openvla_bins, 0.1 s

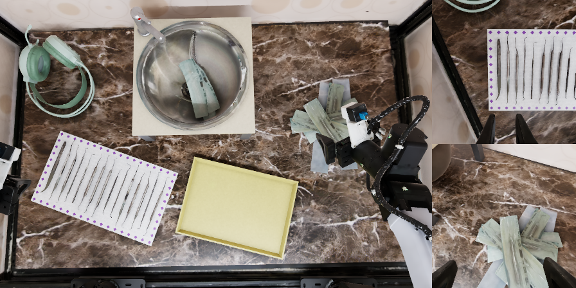R 298 -37 756, -30 -56 77, 91 -42 5, 94. L -467 91 737, 13 -18 98, 94 33 -7, 20. Camera 885, -2 -13 -99

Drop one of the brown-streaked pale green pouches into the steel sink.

135 131 133 128 128 128 255 128 128 128 128 128 128 56
